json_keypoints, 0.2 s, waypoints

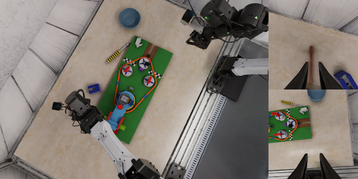R 242 -308 196, 42 0 -91, -11 -99 -5, 32. L 578 185 72, 63 17 -76, 29 -96 3, 25. Camera 318 72 845, 6 -12 -99, -89 -46 0
{"right": {"points": [192.2, -307.7, 305.2, 245.3, -282.1, 197.5, 239.5, -333.4, 194.9]}, "left": {"points": [502.5, 164.8, 162.8, 584.4, 163.7, 72.2, 571.4, 206.7, 71.1]}}

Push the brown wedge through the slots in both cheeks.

{"right": {"points": [192.5, -307.6, 305.2, 246.0, -282.6, 197.6, 239.5, -333.6, 194.8]}, "left": {"points": [509.2, 170.6, 146.3, 589.9, 170.9, 54.8, 576.9, 213.2, 54.2]}}
